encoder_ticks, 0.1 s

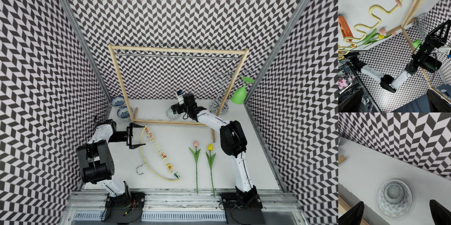R joints 29 131 106 -6 0 0, 565 16 147, 74 41 -54, 49 -87 0, 94. L joints 16 95 62 -68 74 -49, 293 224 190, 21 -94 -28, 88 5 47, 94. Camera -108 72 902, 62 0 -78, 0 -100 0
2377,3543,3259,1977,2052,2044,94,2233,3128,2758,1277,2893,1489,94

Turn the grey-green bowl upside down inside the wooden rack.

2377,3523,3225,1964,2052,2044,94,2233,3128,2758,1277,2893,1489,94
